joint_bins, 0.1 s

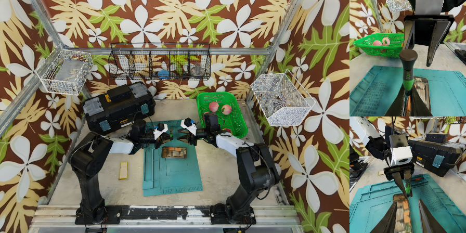R joints 15 96 54 1 -59 -37, 341 -68 157, 16 92 -34, 98 -17 0, 38. L joints -28 112 52 37 50 18, 350 -21 115, 17 -95 -25, -98 -17 0, 10. Camera -124 -43 886, 63 0 -78, 0 -100 0

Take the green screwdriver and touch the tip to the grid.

129 129 128 129 128 129 107 128 128 128 128 128 128 0
